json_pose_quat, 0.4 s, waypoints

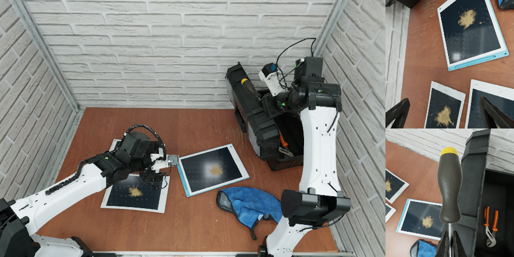R 405 -282 371, 62 33 -71, 47 -88 0, 5. L 306 57 180, 53 -46 -71, -83 -8 -56, 89. Camera -122 -52 885, 63 0 -77, 0 -100 1
{"right": {"position": [0.405, -0.282, 0.371], "rotation": [0.092, -0.897, -0.222, -0.371], "gripper": 0.005}, "left": {"position": [0.306, 0.057, 0.180], "rotation": [0.038, -0.630, 0.678, -0.377], "gripper": 0.089}}

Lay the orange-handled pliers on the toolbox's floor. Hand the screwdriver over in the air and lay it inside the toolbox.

{"right": {"position": [0.430, -0.334, 0.382], "rotation": [0.090, -0.889, -0.226, -0.388], "gripper": 0.000}, "left": {"position": [0.294, 0.070, 0.163], "rotation": [0.002, -0.703, 0.659, -0.267], "gripper": 0.090}}
